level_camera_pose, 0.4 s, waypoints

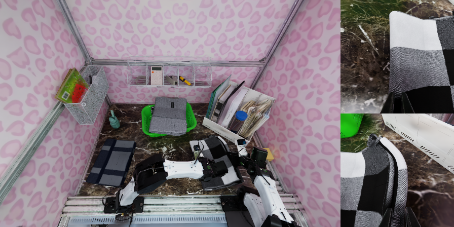R 358 801 368, -27 63 73, 96 18 20, 18. L 161 812 325, 2 77 64, 97 -16 16, 9. Camera 882, 0 76 65, 100 1 0
R589700342473563573596518520018 L540703331502577564597484516009

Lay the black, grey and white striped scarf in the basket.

R590693339474567570597518519000 L541693330501575566597484516001
